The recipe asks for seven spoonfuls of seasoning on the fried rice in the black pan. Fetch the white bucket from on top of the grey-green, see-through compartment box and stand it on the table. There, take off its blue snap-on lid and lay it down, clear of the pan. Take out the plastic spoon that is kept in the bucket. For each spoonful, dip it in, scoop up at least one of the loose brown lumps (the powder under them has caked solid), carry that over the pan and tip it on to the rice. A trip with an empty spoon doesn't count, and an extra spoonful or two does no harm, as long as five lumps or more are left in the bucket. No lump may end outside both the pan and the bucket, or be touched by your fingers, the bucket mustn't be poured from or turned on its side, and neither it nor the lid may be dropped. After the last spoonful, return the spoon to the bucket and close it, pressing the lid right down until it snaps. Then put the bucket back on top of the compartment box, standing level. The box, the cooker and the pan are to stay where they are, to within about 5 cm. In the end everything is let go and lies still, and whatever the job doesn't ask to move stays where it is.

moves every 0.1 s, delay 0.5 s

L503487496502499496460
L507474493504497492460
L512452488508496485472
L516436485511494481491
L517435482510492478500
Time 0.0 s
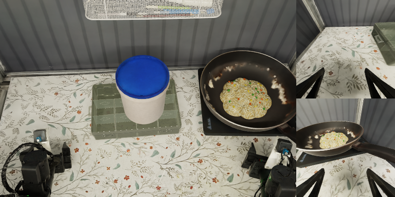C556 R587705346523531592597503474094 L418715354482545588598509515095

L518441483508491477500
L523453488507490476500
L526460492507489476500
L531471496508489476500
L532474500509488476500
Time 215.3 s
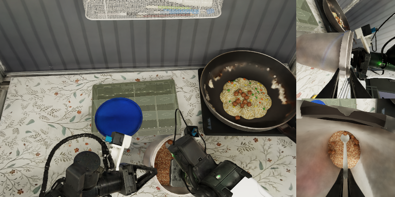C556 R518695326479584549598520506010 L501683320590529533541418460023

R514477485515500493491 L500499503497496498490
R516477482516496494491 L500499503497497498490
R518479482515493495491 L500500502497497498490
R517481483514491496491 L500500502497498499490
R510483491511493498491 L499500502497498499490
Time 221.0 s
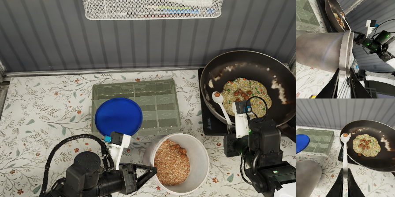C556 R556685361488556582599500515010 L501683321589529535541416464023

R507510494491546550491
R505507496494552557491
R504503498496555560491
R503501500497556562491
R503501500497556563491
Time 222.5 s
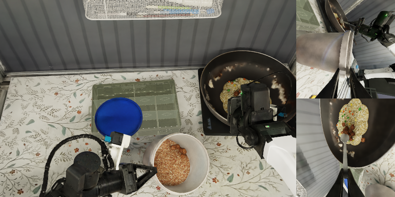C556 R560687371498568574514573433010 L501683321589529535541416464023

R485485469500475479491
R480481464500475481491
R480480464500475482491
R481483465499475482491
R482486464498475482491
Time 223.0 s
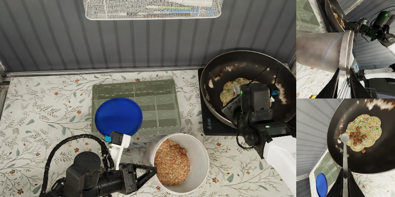C556 R560687370497568573571553453010 L501683321589529535541416464023

R483488462497475482491
R483488460497475482491
R485488456497475483491
R486489453497475484491
R490494462497480488491
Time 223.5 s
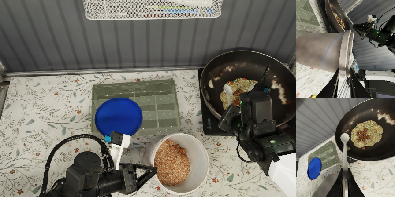C556 R553677358491566574590537478010 L501683321589529535541416464023

R491496461497481489491
R491496458496480489491
R491498462496482490491
R490494459497481490491
R490492458497480489491
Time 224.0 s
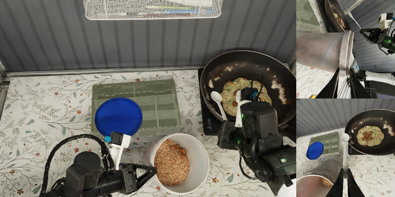C556 R547668344482567572598519506010 L501683321589529535541416464023

R491494463497482491491
R492492460497483492491
R492490457497484494491
R491490458497485495491
R492493455496487497491
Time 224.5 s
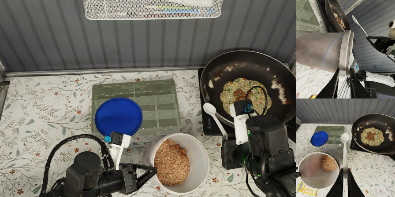C556 R545665332476569569597509525010 L501683321589529535541416464023

R493499453494489498491
R494503458493492498491
R490516473489495496491
R485530488486498495491
R480539502484500493491
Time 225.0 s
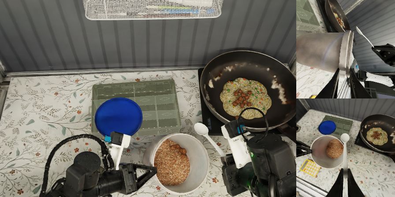C556 R541663316469572562590502543010 L501683321589529535541416464023

R479543509485501493491
R485533509489501495491
R485528511491501496491
R481525513492501497491
R482523512493501497491
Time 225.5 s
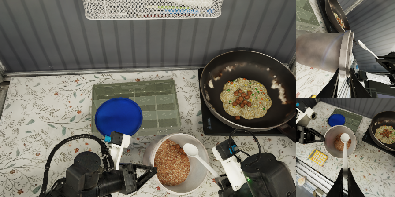C556 R535667308466578553586503551010 L501683321589529535541416464023

R481522515494501498491
R482518519496501499491
R486513516497501500491
R485510518
R486505519
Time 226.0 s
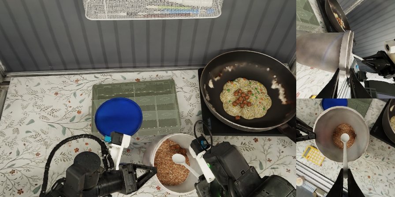C556 R528682313474588540586503550010 L501683321589529535541416464023

R487503518
R489505517
R490504515
R491503514
R493502513
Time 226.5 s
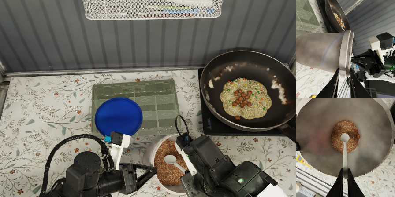C556 R523689319476589538587502550010 L501683321589529535541416464023

R495500510
R496500508501500501491
R495501508
R496504508
R496507507499500501491
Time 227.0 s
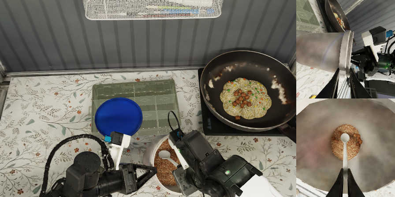C556 R520692323476589538587503549010 L501683321589529535541416464023

R498507504
R499506502
R501507501
R502507500
R502508499497500498491
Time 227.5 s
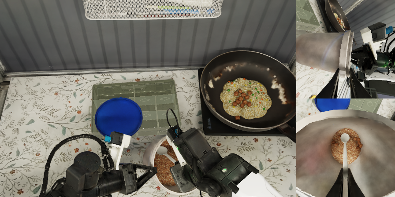C556 R518692326474587541587503549010 L501683321589529535541416464023

R502508499497500498491
R502507498497500499491
R502504498
R501502498
R501502497
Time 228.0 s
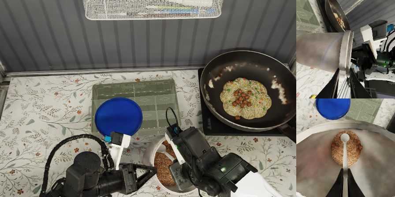C556 R518693327473587541587503549010 L501683321589529535541416464023

R500502497
R501502497
R501501498
hold
hold
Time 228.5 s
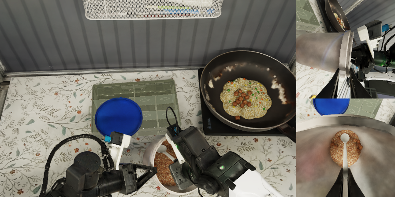C556 R518694327474588540587504549010 L501683321589529535541416464023

hold
hold
hold
R500500500500500500514
R500500500500500500513
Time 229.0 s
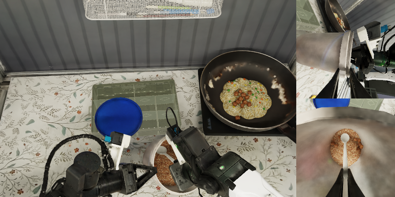C556 R518694326474588539587504549010 L501683321589529535541416464023

R500500500500500500511
hold
hold
hold
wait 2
R503488494
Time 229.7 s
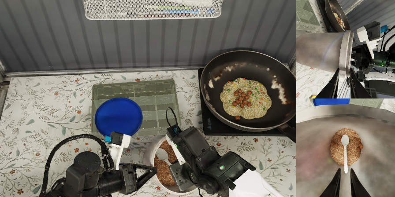C556 R518694326474588539587504549022 L501683321589529535541416464023

R506475489
R509462484
R509447483504499502500
R510440482505499503500
R508455485504499502500
R510461483503498501500
R513463481503497500500
R515455479505496501500
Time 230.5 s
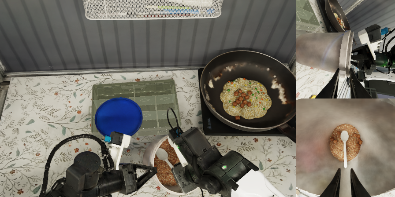C556 R521687323475589538587504549022 L501683321589529535541416464023

R511458484506496502500
R514458483506495502500 L499501501499501500490
R516460482506494502500 L497501504497501499490
R519457480507493502500 L496501507496501498490
R515463484507494502500 L497500505496501498490
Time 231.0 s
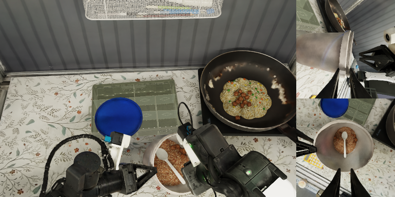C556 R525675318474588539586503550022 L501683321589529535541416464023

R509474489505495502500 L496500510493502496490
R503486493503497501500 L493500516491501495490
R501491497 L490501523486502493490
R500491498 L489503526483502491490
R500490499502499502500 L488505526482502491490
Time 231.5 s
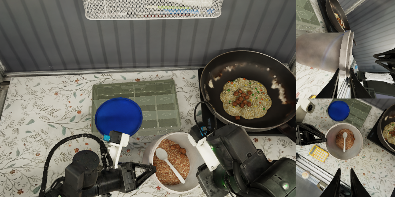C556 R531661312470585543583501556022 L500683322590527535539414467023

R499490499503499502500 L490505523484502491490
R499490500503499502500 L491504519488502493490
R500492500 L493504515491502494490
R500493500 L495503512494502496490
R500496500 L496502509495502496490
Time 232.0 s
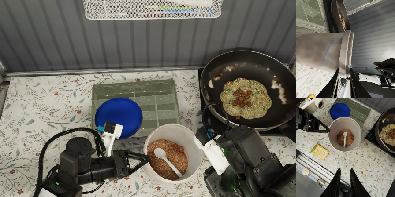C556 R532661310469585542582501558022 L495685332593524530529405487023

R500498500 L498501508497502497490
L499500505499503498490
L499500505499503498490
L499500506499503498490
L498501507498503497490
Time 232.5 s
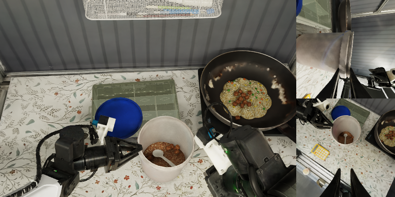C556 R532659310468584544581501558022 L492687338594521528522402501023

L499500506498502498490
L500499505
L501499505
L501499505
L501499505
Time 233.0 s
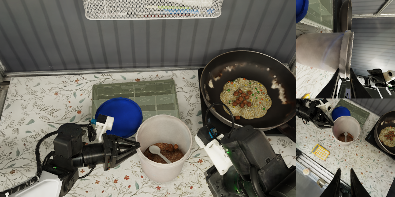C556 R532658310468584544581501558022 L490688339595519525518402504023

L500499505
L500499505
L500499505
L500499505
L500499504
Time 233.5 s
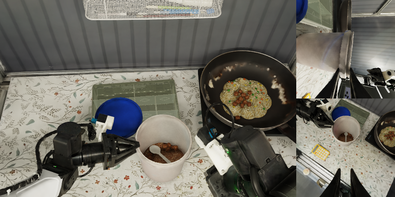C556 R532658310468584544581501558022 L490689339595519524518402506027

L500499505
L500499505
L500499505
L500500504
L500499505498500499540
L500498505498500499540
L500496505500500499540
L501482507508500498514
L501479508510499497508
L501476509512499497500
L501476509513500497500
L501476509513500497500
L501476509513500497500
L502477509512500497500
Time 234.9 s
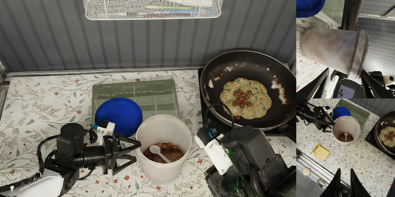C556 R532658310468584544581501558022 L490694338595524521520404518074

L502477508512500497500
L502479506510500497500
L501483504509500497500
L501487502506500498500
L500489501505500498500
L500492500
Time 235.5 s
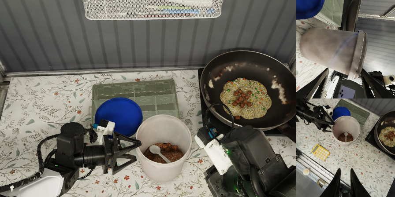C556 R532658310468584544581501558022 L490692339595523523520403514074

L500494499
L500497499
hold
L500502499
L500503499
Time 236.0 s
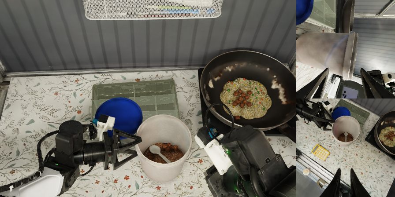C556 R532659310468584544581501558022 L491690340595520524518402508074

L500503499
L500502499
L500503499
L500503499
L499502499
L499502499
L496502499
L494501497
L484499494
L475498491
L467500491498497501500
L465504490497495501500
L474511493496489501500
L482516498496484501500
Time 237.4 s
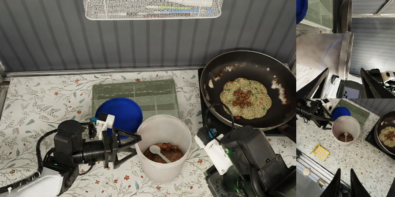C556 R532659310468584544581501558022 L490687341595518525517402506074

L487517505497480501500
L488514511499476500500
L489509514500474500500
L488507515501473500500
L486506517502472500500
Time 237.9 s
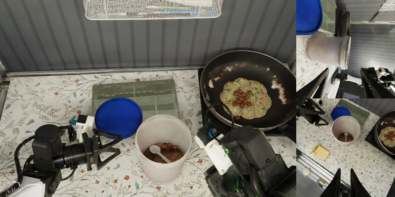C556 R532659310468584544581501558022 L477688339590519538517402510074

L484506518502471500500
L483507517502471500500
L483507517502470500500
L482508516502470500500
L480510516501470500500
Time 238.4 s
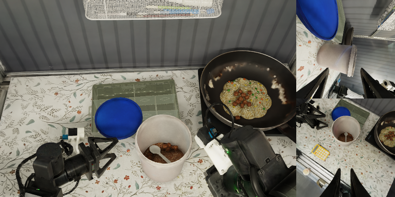C556 R532659310468584544581501558022 L474693341577522560515403516074

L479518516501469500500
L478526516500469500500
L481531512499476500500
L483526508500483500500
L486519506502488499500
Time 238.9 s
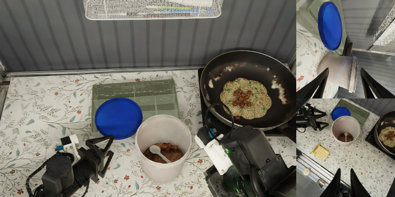C556 R532659310468584544581501558022 L471695346554522581511402519074

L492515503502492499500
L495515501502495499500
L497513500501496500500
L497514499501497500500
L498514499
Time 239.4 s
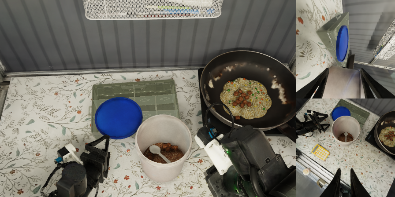C556 R532659310468584544581501558022 L465705350531523592507403522074

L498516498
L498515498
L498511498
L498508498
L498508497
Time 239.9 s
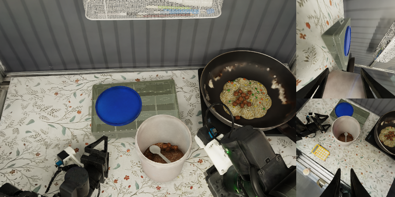C556 R532659310468584544581501558022 L465708350529521593506402520074

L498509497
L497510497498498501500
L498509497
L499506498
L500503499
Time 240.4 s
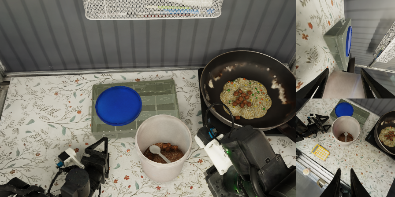C556 R532659310468584544581501558022 L465709350528520594505402519074

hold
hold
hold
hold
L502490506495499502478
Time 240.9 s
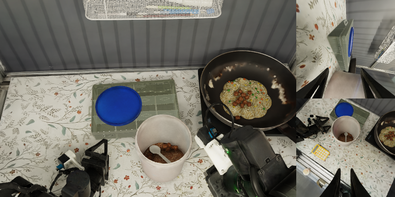C556 R532659310468584544581501558022 L464711350527522594506402521074

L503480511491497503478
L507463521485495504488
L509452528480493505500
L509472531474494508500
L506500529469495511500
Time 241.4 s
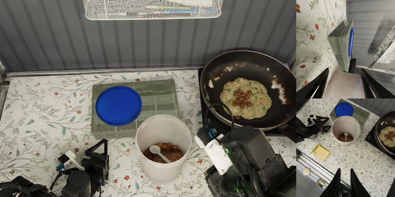C556 R532659310468584544581501558022 L464712350526524593507403524059

L502523523467496512500
L501534524469497511500
L502533526472498510500
L503525530475499508500
L502517520481500505500
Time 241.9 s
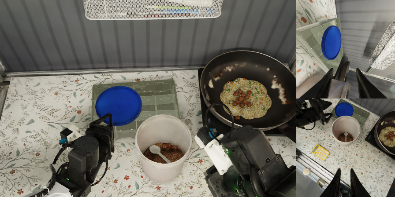C556 R532659310468584544581501558022 L472689366521535591504406535053

L500521511484501504500
L498530504486501503500
L497536503489501502500
L496536501492501501500
L496521499495500501500
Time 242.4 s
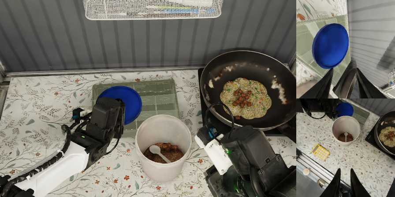C556 R532659310468584544581501558022 L475696379515557581510418556053

L496510499
L496508493497500500500
L496508490497500500500
L496508484497500501500
L494508478495500501500
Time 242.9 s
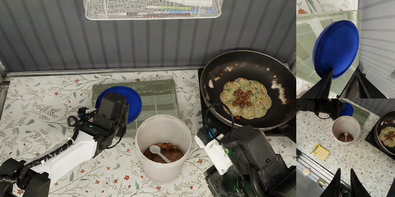C556 R532659310468584544581501558022 L476706381514565575513424563053

L492508472494500502500
L494508469493501503500
L495508468493501503500
L495508469493501503500
L495509469493500503500
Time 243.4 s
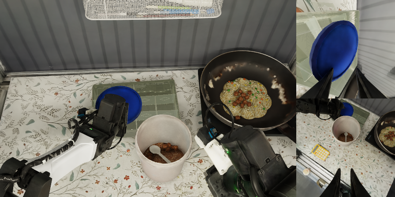C556 R532659310468584544581501558022 L475706380514562577510421561053

L494509469493500503500
L494509475493500503500
L494509481493500504500
L493505486494500504500
L494498488495500503500
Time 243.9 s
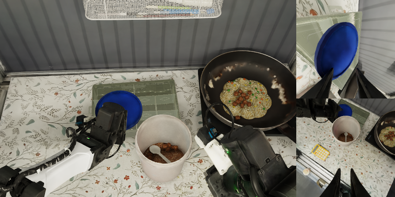C556 R532659310468584544581501558022 L475706373515562577510421561053

L494492488495500503500
L494485489495500503500
L494479490495500502500
L495472493497500502500
L494471484505500500500
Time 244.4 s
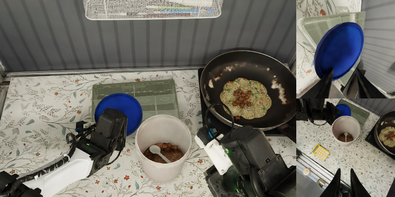C556 R532659310468584544581501558022 L475706370515563577510422562052

L492473474512499498500
L488480464519498497500
L488483464524497496500
L489485472528495494500
L492483479530495493500
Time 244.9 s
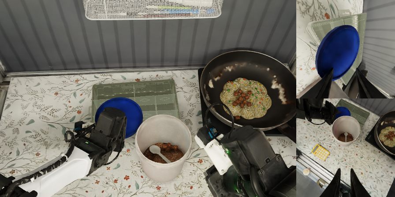C556 R532659310468584544581501558022 L475704368513566574512424564052

L495476492525495493500
L497478502522495494500
L499483509519495494500
L498498506515496497500
L498506502511497499500
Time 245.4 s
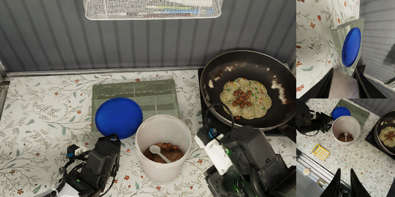C556 R532659310468584544581501558022 L471709350514550586511413549052

L499501502510498499500
L500495503509498498500
L499496502508498499500
L499499501507498500500
L498503500506499500500
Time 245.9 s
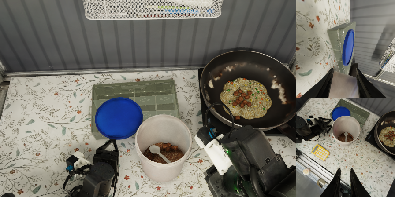C556 R532659310468584544581501558022 L470710349512532594505405531052

L499503500505499501500
L499499501504499501500
L499496501503499501500
L499496501
L499498501
